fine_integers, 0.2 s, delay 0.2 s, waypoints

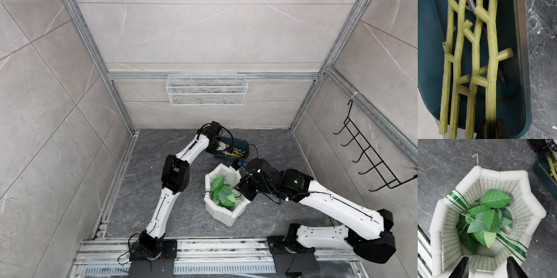R 183 -69 249, 41 44 -80, 72 -69 -1, 37. L 500 0 84, 34 -27 -90, -84 35 -42, 8. Camera -127 77 902, 65 -3 -76, -4 -100 1
18336,-6856,24925,-25425,-10762,-8429,3719,49976,-46,8439,-15914,24617,-6305,847

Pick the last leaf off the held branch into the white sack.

18349,-6896,24943,-25403,-10754,-8419,3800,50427,247,10741,-15580,24328,-6608,2578
